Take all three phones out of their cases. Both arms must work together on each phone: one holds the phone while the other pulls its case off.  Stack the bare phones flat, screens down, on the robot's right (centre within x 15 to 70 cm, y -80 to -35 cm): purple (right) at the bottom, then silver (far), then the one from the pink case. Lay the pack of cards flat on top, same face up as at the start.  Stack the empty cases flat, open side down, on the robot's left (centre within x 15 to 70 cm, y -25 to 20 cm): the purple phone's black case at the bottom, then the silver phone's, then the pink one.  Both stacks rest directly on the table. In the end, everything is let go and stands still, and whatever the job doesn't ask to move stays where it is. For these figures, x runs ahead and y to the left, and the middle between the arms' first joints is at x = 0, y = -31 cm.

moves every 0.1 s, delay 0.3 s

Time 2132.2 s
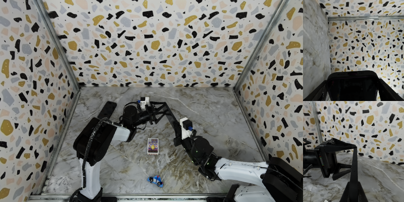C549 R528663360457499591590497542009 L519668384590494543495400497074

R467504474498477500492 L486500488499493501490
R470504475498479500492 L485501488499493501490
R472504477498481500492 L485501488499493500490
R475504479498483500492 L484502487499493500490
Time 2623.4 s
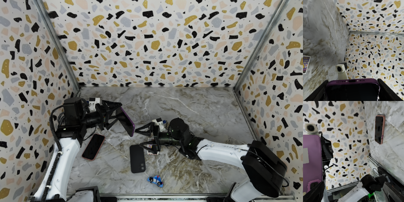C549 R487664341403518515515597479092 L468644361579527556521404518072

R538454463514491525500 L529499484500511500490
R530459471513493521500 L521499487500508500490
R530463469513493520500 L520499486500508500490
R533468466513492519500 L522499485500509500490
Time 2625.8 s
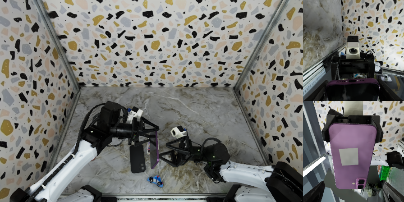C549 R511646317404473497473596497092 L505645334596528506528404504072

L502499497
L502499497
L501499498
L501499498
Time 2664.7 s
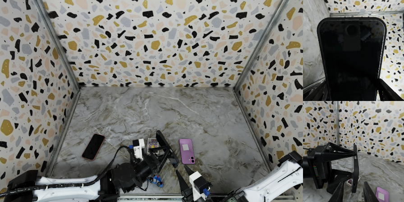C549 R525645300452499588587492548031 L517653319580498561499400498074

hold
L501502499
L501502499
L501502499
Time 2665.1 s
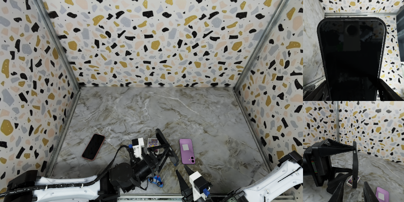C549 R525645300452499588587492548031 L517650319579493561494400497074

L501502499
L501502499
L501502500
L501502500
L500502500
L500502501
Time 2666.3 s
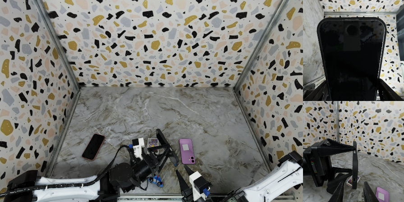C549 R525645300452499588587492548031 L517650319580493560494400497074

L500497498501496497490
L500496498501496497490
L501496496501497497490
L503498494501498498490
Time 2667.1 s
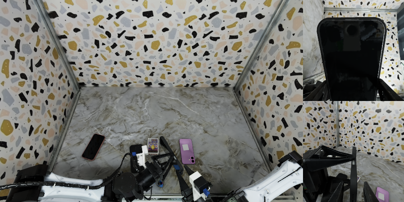C549 R525645300452499588587492548031 L521652312580493559492400498074

hold
hold
hold
hold
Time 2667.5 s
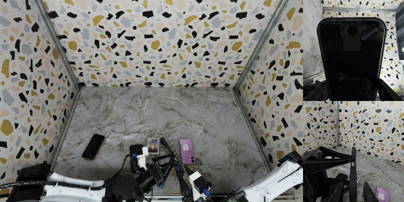C549 R525645300452499588587492548031 L521651311580491559491400497074

hold
hold
hold
hold
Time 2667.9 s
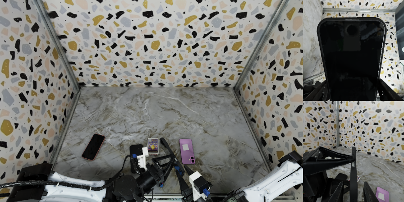C549 R525646300452499588587492548031 L521652311579491560492400496074

hold
R500500500500500500470
R500500500500500500470
R500500500500500500489
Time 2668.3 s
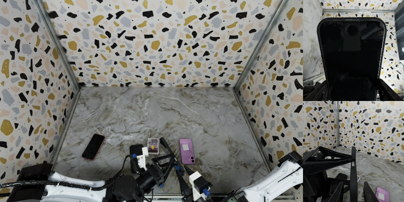C549 R525646300452499588587492548031 L521651311579491560492400496074

R500500500500500500493
R500500500500500500493
R500500500500500500493
hold
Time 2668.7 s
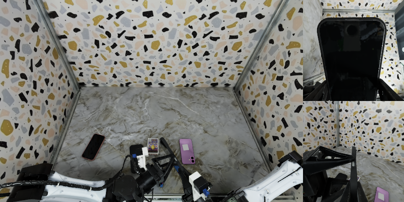C549 R525646300452499588587491548009 L521651311579491560492400496074

hold
hold
hold
R500500500500500500514
R501500500500500500513
R500500500500500500510
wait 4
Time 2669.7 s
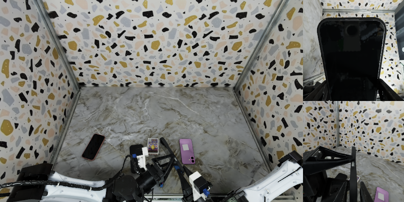C549 R525646300452499588587491548020 L521651311579491560492400496074

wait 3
L501499498499500501490
L502497496498500502490
L502497497
L500494500
L499489503
L499486503499498497490
L499485503499498497490
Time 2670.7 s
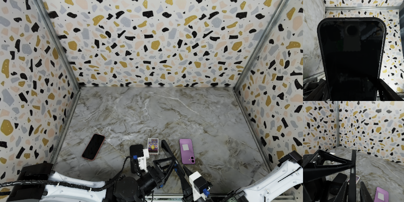C549 R525646300452499588587491548020 L522654309581495559496400496074

L499484503499498496490
L498486503500498497490
L498493502
hold
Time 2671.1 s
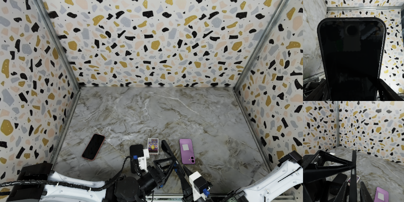C549 R525646300452499588587491548020 L522653309581495559496400497074

hold
hold
hold
hold
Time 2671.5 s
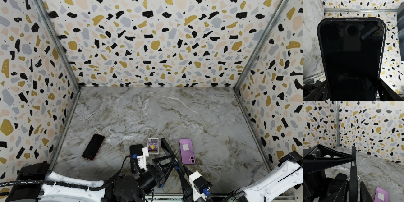C549 R525646300452499588587491548020 L521651310579493560494400497074

hold
R500500500500500500480
R500499500500500500480
R500500500500500500492
R501500500501500499493
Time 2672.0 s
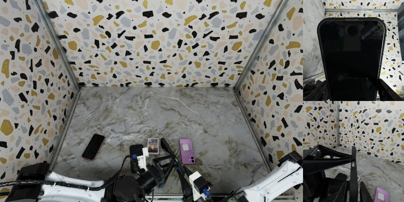C549 R525646300452499588587492548014 L521651310579494561494400497074

R501500500501500499493
hold
hold
hold
hold
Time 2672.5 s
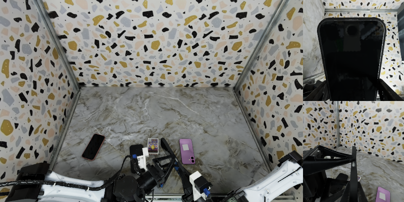C549 R525645300452499587587493548008 L521651310579494561494400497074

hold
hold
hold
hold
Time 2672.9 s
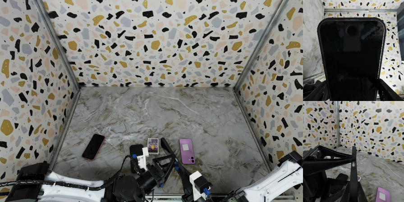C549 R525645300451499587587493548008 L521650310579493561494400497074

hold
hold
L501501500500500500514
L501501500500500500513
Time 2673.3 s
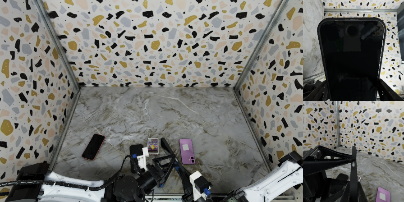C549 R525645300451499587587494548008 L521650310579493561494400497074

L500501500500500500510
R500496500
R500496500498501503493
R500496500498501503493
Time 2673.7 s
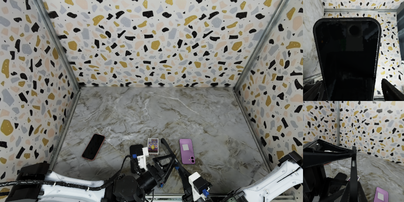C549 R525646300451499587587490549008 L522650310579493561494400497086

R500496500
R500495500
R500495500
R499496500
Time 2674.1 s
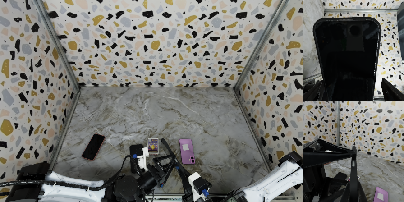C549 R525647300451499587587490549008 L522651310579494561494400497086

R499496500
R499497500
R500497500
R500498500 L500502500
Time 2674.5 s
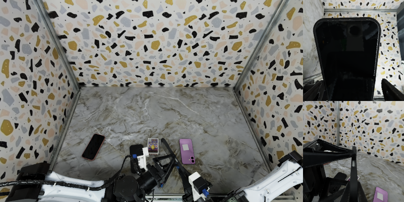C549 R526646300451499587587489548008 L522650310579493561494400497086

R500498500 L500503500
L500503500
L500503500
L500503500
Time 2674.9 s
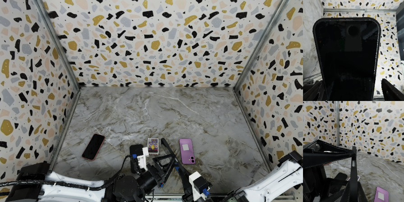C549 R525646300451499587587491548008 L522650310579493561493400497086

L500503500
L500503500
L495503505500502501500
L490503509500504501500
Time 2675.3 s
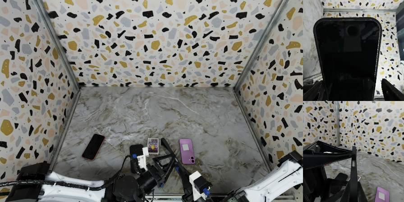C549 R525646300451499587587492548008 L522650310579492561493400497086

L487504515501506501500
L486505520501507501500
R501502500 L488505519501508501500
R500502500 L492505514501510501500
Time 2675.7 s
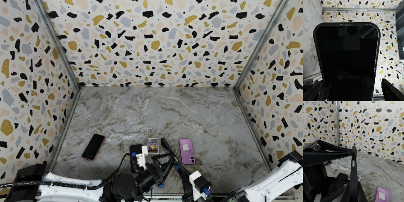C549 R525645300452499587587493548008 L520649311580492559492400496086

R500502500 L495505508501510501500
L498505502500509501500
L499505500500508500500
L498504501500506500500
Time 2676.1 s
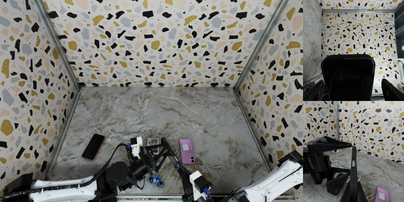C549 R525645300452499588587493548008 L515649320582491556492400495086

L497504503500505500500
L496504504500505500500
L496504505500505500500
L496505504500505500500
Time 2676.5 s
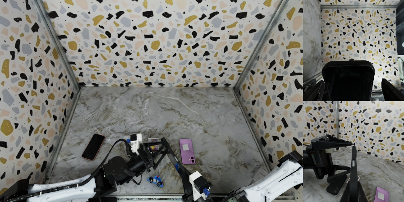C549 R526645300452499588587492548008 L514649321585491551492400495086

L498506501500505500500
L500506498499504500500
L501504497
L500503498
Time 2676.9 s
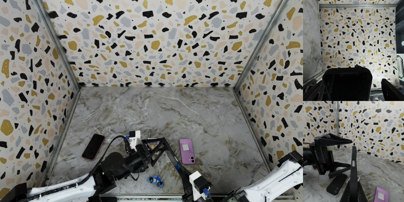C549 R526645300452499588587492548008 L512649324587491549492400495086

L500503499
L499503499
L499503500
hold
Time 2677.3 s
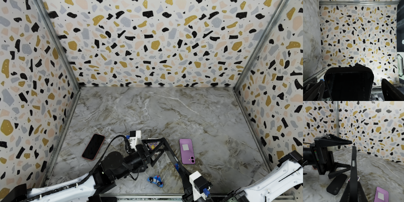C549 R526645300452499588587492548008 L513649324588491547492400496086

hold
hold
hold
hold
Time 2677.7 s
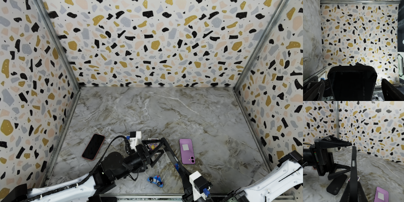C549 R526645300452499588587492548009 L512650323588491546492400496086

hold
hold
L501501501
L502502502
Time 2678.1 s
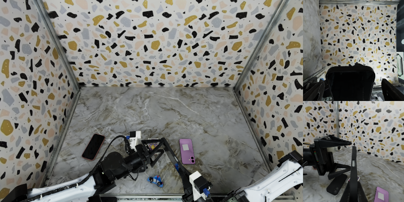C549 R525645300452499588587492548009 L512650323588490546491400496086

L504502504
L504503504
L503501503
L502498501
L501498500
L501499500
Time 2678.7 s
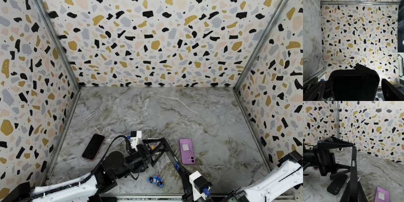C549 R525645300452499588587492548009 L513651325588491547492400496086

hold
hold
hold
hold
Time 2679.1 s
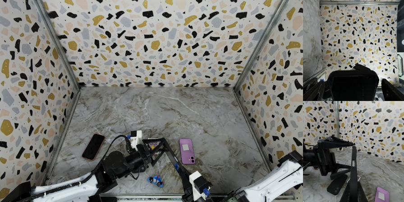C549 R525645300452499588587492548009 L513651325588491547492400496086

hold
L500499500501500500474
L500499500501500500474
L501499500500500500486
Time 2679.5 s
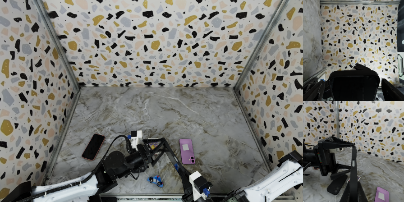C549 R525645300452499588587492548009 L513651325588491547492400496086

L501500500500500500487
L501500500500500500487
hold
hold
hold
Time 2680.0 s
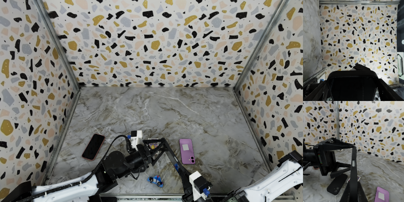C549 R525646300452499588587492548009 L513651325588490546491400496074

hold
L506496504501502501490
L512494507502504501490
L512492507502504501490
R498501499 L511491506502504500490
R496502497499497499493 L509494505
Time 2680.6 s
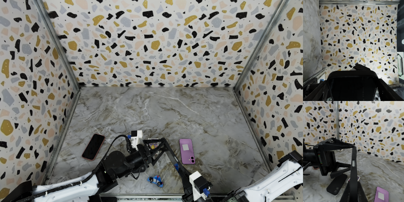C549 R526645300452499588588492547009 L514651325588490546491400496074

R495502496499496499493 L509496504
R495502496499496500493 L510496505501503500490
R494502495499496500493 L510496505
R492503494498495500493 L510494505501503500490
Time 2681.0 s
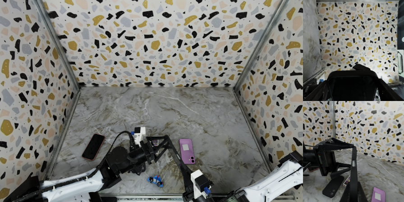C549 R527645302456497590590491543008 L517650327590490543491401494074

R491502493498495500493 L509492504
R490502491498495500493 L510494504500503500490
R489502490498494501493 L510495505
R489503490498494501493 L511494506
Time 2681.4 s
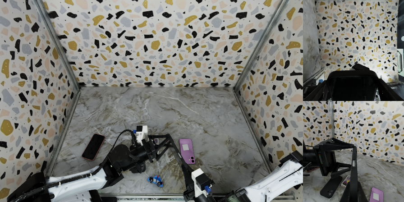C549 R528645303457497590590490542008 L518650329590489542490401494074

R489502490498494501493 L509493504
R489503489498494501493 L508494504
R488502488497493502493 L506495503
R488503488497493502493 L506496503
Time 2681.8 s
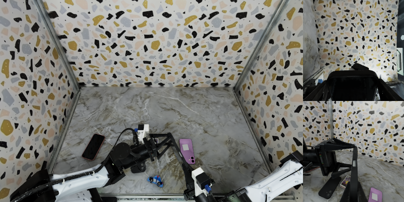C549 R529644304458497591590490541008 L520649330591488540490401494074

R488503488497493502493 L506496503
R488503488497493502493 L506496503
R488503488497493502493 L506496503
R488503488497493502493 L506496503
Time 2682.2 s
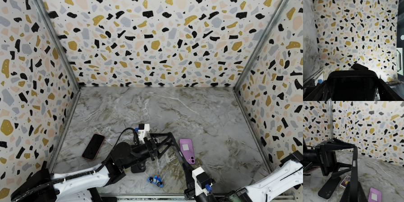C549 R529644304458497591591490541008 L520649330591488540489401494074

R488503488497493502493 L506496503
R489503488497493502493 L506496503
R489503488497493502493 L505496503
R488503488497493502493 L505496503
R488503488497493502493 L505496503
R489503488497493502493 L508496504500501501490
R489503488497493502493 L510496506
R488503488497493502493 L512495507500502500490
R488503488497493502493 L512494507501502500490
R487503487497493503493 L513493507501503500490
R486502486497492503492 L514493506
R486502485497492503492 L512493505
R485503484496492503492 L511494504
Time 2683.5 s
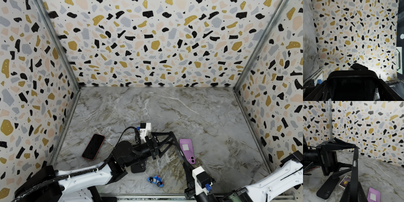C549 R530644304459497591591489540009 L522649331592487538489401494074

R484503483496491504492 L509494503
R485503484496491504492 L509494503
R485503484496491504492 L508494503
R485503484496491504492 L508495503
